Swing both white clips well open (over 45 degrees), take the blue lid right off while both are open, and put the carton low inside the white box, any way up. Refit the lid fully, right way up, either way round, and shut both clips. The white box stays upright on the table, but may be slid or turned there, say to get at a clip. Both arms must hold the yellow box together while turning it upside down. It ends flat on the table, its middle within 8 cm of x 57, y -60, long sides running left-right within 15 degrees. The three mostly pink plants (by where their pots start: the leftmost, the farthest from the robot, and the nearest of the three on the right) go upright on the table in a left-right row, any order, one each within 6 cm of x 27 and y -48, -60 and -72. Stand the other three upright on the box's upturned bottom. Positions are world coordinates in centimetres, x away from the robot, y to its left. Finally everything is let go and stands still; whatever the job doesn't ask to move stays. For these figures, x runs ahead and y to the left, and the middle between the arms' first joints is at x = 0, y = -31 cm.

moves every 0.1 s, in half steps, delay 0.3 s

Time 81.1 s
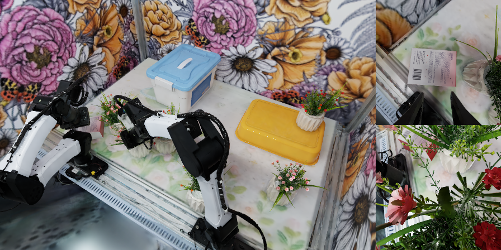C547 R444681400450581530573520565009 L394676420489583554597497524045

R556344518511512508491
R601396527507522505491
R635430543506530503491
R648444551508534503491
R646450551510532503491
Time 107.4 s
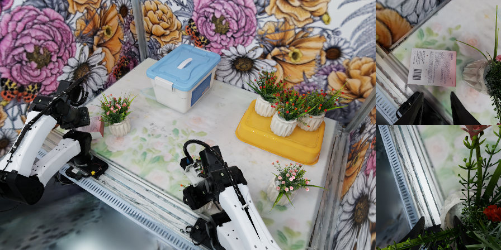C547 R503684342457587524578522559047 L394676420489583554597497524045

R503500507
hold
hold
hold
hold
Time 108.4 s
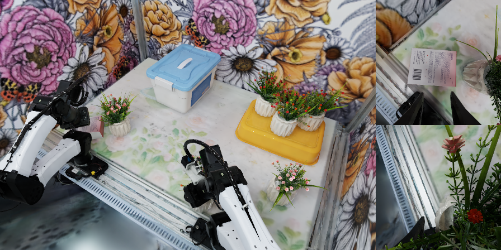C547 R504684344460587528580519557027 L394676420489583554597497524045

R500500498500500500490
R500500498500500500490
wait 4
R500478500
R500458500
R513434510500508500490
R525414526504516501490
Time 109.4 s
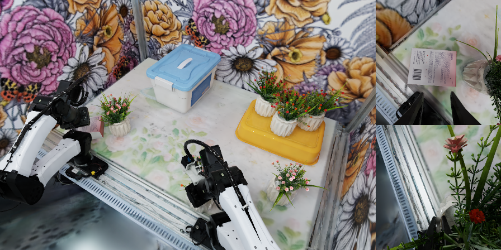C547 R504684344460587528580519557011 L394676420489583554597497524045

R558430549506536501490
R582454560506550503490
R602476567504560503490
R605480573504560503490
R607472586510562501490
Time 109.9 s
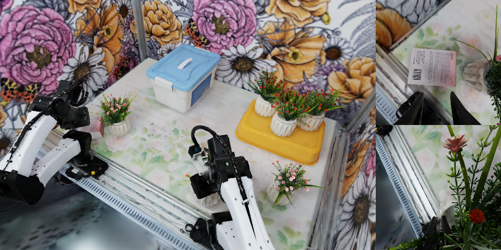C547 R513675349467588534590519539011 L394676420489583554597497524045

R613466599516564498490
R619466604519568495490
R627466603517572492490
R607488586517560492490
R587508571517548492490
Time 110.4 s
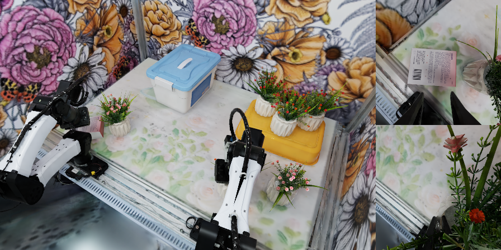C547 R534676359482591538597522493011 L394676420489583554597497524045

R555522550515530492490
R536534533513518494490
R525526524511510493490
R521514523511506493490
R521500525511504493490
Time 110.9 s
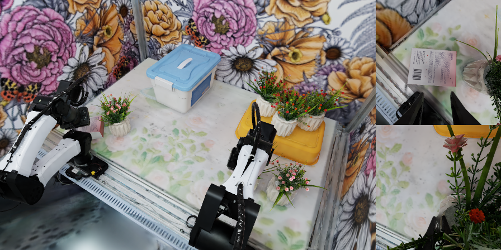C547 R546682368495590543593520468011 L394676420489583554597497524045

R518498519509504495490
R516498514507504497490
R514498512505504497490
R512498512505504497490
R513498510505504497490
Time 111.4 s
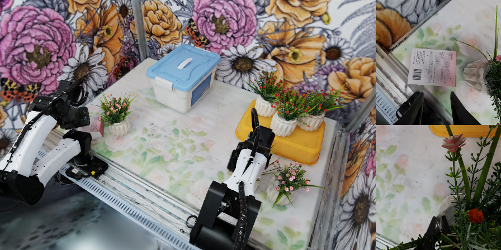C547 R547684370497589546593520468011 L394676420489583554597497524045

R513498508
R509496505
R507496505
R505496505
R503496505
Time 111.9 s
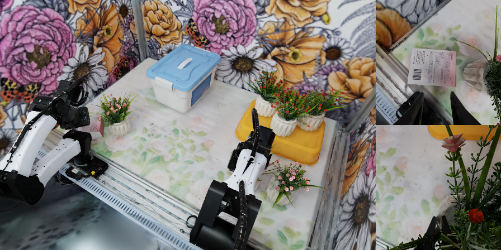C547 R548684370498588547592520467011 L394676420489583554597497524045

R503496505
R502498502
R502496502
hold
hold
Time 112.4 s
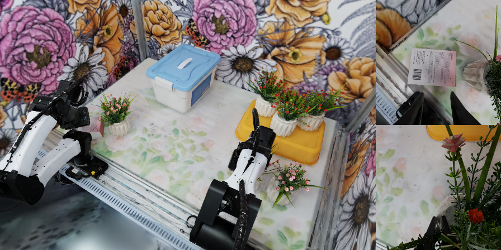C547 R549684371499588547592519466011 L394676420489583554597497524045

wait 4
R498498502500500500526 L512488512502512502500
R498500502500500500526 L523476521503524505500
R498480502500500500520 L548458547502546512500
R496462497 L565442570506560517500
R501438492498502500500 L582454588503570525500
R506426483498504500500 L589472600500570528500
R540434463501520490475 L582504588498560528500
R574446446506534483475 L572524579501552524500
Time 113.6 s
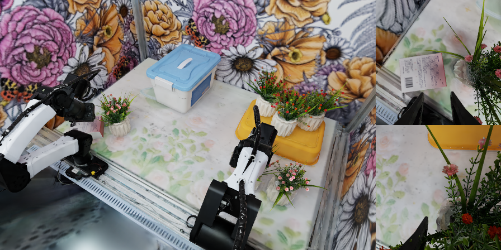C547 R550677374501586551593518467036 L404672427499586552600505494045

R596456435508542475476 L545536551508532513500
R606456438506544471489 L522546531511518506500
R596460451504536472500 L506546515510508503500
R590458462504530474500 L503538510508504501500
R572464474503522478500 L504516513508502499500
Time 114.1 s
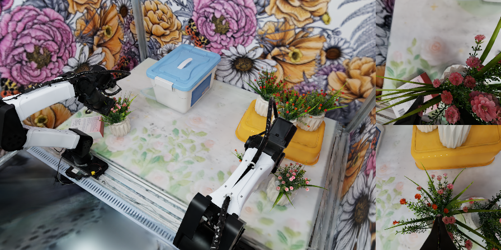C547 R566663366525579556584511447000 L415679438501589546592518465045

R557468482503516480500 L502506512508502499500
R532482490500508488500 L501500510506502501500
R517492496499504494500 L499500506
R506498499
L496502501
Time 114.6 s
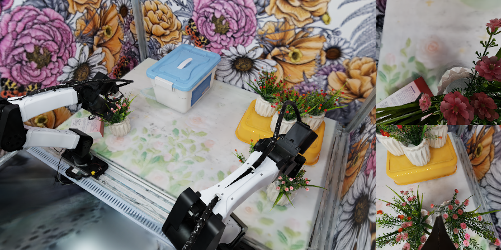C547 R580657361544573553575503434000 L416684439502588548591518464045

L496502501
hold
hold
hold
hold
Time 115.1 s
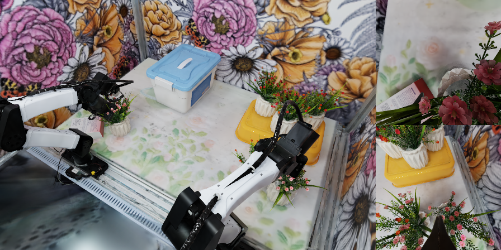C547 R581656360545572553575502434000 L416684439501588548591519463045

L500500500500500500460
L500500498500500500460
L500500498500500500477
L500500500500500498490
L500500500500498498490
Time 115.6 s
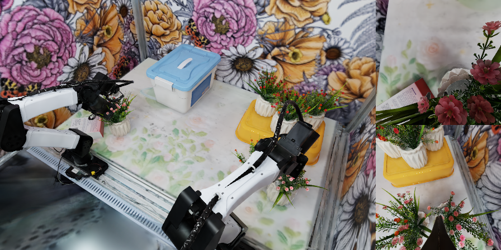C547 R581656360545572552575501434000 L415684440501587549591520463011

L502500500500500498490
hold
hold
hold
hold
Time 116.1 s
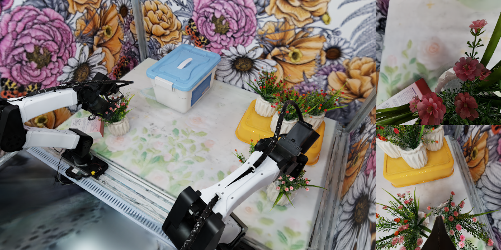C547 R581656360545572552575501434000 L415684439501587549591520463011

L502478500
L500458500
L517434492500504500490
L538412489502510498490
L578424477505520497490
L602454462502524498490
L614480450500526500490
L616484452502524498490
L621474461505520495490
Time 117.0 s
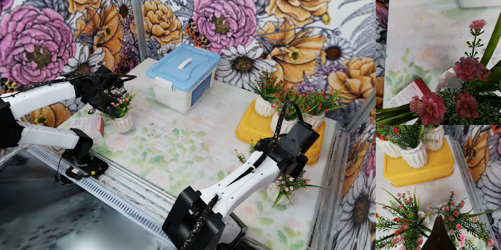C547 R581657360545573552575501434000 L427674435508588548583520449011

L630468466507520491490
L638466467510522487490
L642468466508524487490
L645470464508526487490
L651470463508528487490
